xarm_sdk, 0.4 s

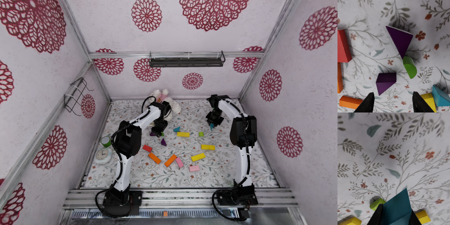R 431 -248 70, -3 -1 -100, -64 -77 2, 29. L 366 113 84, -2 1 -100, 89 -45 -2, 53. Camera -128 52 887, 64 0 -77, -1 -100 -1
right.set_servo_cartesian([430.6, -248.2, 70.3, 178.6, 1.2, -39.6])
right.set_gripper_position(260)
left.set_servo_cartesian([365.6, 113.3, 84.4, -178.7, 0.3, 63.5])
left.set_gripper_position(485)

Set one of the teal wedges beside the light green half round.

right.set_servo_cartesian([403.7, -238.2, 81.9, 179.9, 0.5, -84.3])
right.set_gripper_position(198)
left.set_servo_cartesian([332.3, 98.5, 80.9, -180.0, 0.3, 26.0])
left.set_gripper_position(490)
